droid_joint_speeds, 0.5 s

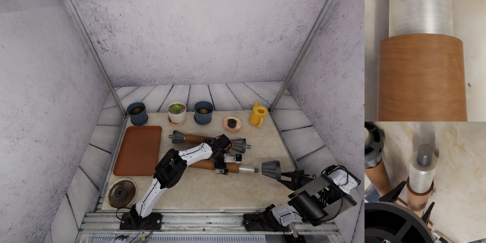R joints -64 85 54 -87 -45 4, 171 -385 141, 49 60 -63, -80 3 -59, 25. L joints -53 134 106 -41 23 42, 278 -157 41, -8 -50 -86, -99 15 1, 87. Camera -123 50 924, 65 5 -76, 1 -100 -5

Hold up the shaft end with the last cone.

[0.00, 0.00, 0.00, 0.00, 0.00, 0.00, 1.00, 0.00, 0.00, -0.01, 0.00, 0.01, 0.00, 0.05]
